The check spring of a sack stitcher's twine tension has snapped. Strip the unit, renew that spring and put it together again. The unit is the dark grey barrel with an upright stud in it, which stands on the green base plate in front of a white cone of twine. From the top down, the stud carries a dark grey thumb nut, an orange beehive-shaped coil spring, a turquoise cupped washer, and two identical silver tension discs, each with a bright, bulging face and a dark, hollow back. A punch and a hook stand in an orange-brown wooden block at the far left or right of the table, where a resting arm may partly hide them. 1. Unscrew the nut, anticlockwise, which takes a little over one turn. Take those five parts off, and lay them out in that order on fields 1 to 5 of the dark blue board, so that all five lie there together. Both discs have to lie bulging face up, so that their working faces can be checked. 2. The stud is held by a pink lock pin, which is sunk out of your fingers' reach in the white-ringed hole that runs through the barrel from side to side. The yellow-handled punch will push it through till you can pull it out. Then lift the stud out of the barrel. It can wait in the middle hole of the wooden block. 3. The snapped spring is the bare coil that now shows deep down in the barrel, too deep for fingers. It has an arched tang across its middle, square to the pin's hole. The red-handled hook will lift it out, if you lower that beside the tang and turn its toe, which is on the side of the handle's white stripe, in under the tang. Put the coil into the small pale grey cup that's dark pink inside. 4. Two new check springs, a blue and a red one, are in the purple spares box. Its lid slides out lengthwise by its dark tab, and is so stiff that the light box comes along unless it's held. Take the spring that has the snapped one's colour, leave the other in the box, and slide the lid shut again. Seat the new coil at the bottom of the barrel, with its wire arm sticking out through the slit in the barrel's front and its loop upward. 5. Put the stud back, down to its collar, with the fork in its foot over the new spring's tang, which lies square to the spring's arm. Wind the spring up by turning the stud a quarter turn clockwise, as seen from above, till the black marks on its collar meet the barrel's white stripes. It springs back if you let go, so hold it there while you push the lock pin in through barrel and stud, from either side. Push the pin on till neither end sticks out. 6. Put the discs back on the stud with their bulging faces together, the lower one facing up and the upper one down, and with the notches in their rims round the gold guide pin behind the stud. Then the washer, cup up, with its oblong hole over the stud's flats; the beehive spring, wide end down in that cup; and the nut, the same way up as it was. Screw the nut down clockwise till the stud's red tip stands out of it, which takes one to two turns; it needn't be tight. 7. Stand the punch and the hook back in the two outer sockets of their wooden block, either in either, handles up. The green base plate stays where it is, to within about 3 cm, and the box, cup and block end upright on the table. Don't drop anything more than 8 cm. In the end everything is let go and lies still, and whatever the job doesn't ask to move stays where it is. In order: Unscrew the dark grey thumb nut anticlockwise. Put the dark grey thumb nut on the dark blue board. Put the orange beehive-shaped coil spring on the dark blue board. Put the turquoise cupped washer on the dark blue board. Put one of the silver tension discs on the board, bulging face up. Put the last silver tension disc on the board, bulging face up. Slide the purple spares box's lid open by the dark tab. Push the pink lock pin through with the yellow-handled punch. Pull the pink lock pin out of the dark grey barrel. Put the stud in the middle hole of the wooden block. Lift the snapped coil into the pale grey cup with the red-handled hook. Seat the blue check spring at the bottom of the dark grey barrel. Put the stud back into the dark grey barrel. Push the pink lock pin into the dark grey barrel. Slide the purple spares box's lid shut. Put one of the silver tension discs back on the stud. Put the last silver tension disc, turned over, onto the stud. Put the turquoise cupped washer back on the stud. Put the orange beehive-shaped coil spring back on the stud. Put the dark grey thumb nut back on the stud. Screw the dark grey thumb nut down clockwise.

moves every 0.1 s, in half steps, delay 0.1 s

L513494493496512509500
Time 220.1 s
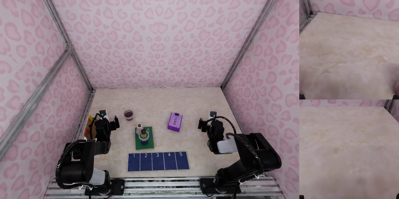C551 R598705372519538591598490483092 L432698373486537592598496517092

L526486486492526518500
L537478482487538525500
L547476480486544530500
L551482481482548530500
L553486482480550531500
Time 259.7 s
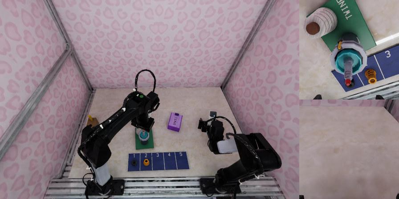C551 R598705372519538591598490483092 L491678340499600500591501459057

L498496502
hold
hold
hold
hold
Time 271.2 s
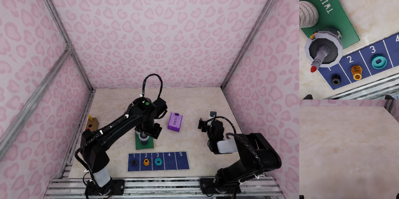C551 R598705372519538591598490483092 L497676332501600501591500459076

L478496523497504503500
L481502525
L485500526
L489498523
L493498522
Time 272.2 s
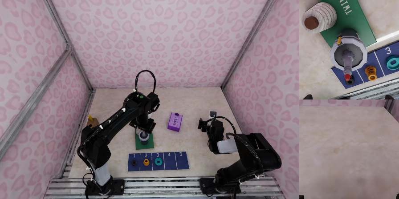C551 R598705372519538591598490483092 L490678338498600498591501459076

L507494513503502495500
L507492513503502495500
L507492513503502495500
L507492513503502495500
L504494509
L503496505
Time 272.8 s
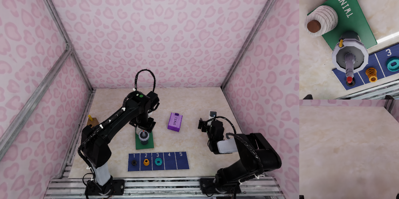C551 R598705372519538591598490483092 L491677339499600499591501458076

L505498503
L504498501
hold
hold
hold
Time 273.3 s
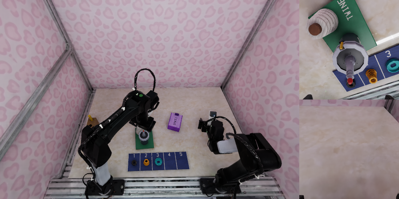C551 R598705372519538591598490483092 L491677340499600500591501458076

L504520501502500498500
L509538504503500495500
L506556501
L506558501
L506550501503500495500
L507542503505500495500
L504532501505500495500
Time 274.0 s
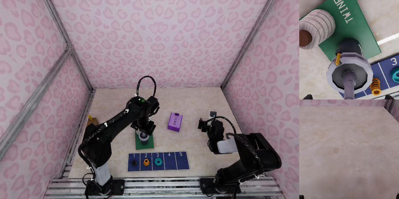C551 R598705372519538591598490483092 L492689341499600499591501458076

L504526499505500495500
L502522498
L501518496
L499514494
L499506494
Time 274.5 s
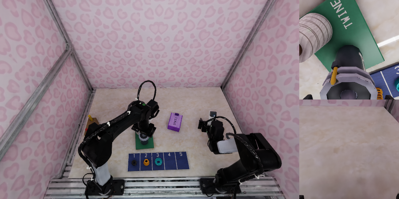C551 R598705372519538591598490483092 L492695341499600500591500458076

L498504492502500498500
L496506491
L496510489
L496508489
L496502491
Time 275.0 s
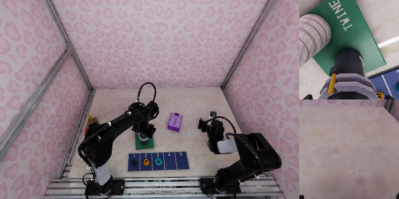C551 R598705372519538591598490483092 L492698341500600500591500458076

L496496491
L496496491
L496496489
L496496489
L496494491
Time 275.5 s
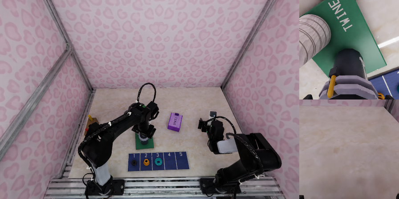C551 R598705372519538591598490483092 L492698340500600500591500458076

L499494494
L499496496
hold
hold
hold
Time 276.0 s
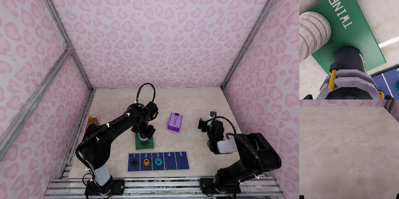C551 R598705372519538591598490483092 L491697340501600501591500458076

hold
L500502500498500502495
L500502500498500502495
L500500500498500502490
L500500500498500502490
L500500500498500502490
L500500502498500500490
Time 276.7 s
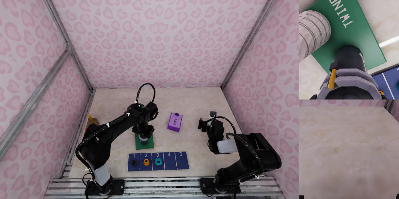C551 R598705372519538591598490483092 L491697340500600500591500458062

L501500504500500500490
L501500504500500500495
L502502502500500500495
R479488490494492511500 L500488500498500500495
R457478483487484523500 L497472497498500502505
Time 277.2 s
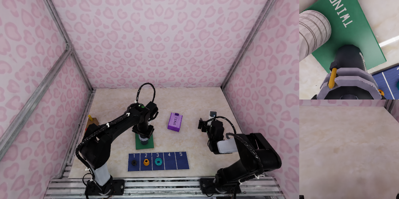C551 R598706372519539590598490483092 L491697340500600500591500458061

R442466476483476534500 L497462497
R429468474478472540500 L495462495
R427486467468470542500 L492460493
R426500461462470543500 L492456491
R425500457461468545500 L495452495
